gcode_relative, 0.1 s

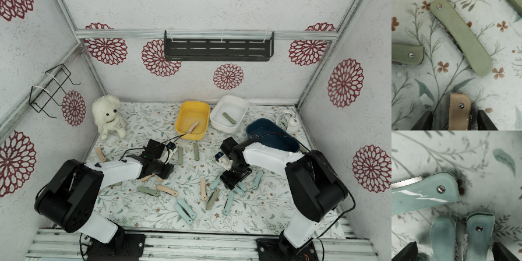R 249 -140 19, -1 2 -100, 65 -76 -2, 78. L 308 156 18, 43 -26 -87, -53 -85 -1, 45. Camera -102 6 792, 63 3 -77, 3 -100 -1

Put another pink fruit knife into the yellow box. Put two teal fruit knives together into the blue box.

T1 G91 G1 X-0.3 Y-0.1 Z0.1 A0.0 B0.0 C0.0 S77.0
T2 G91 G1 X0.0 Y0.0 Z0.0 A0.0 B0.0 C0.0 S46.1
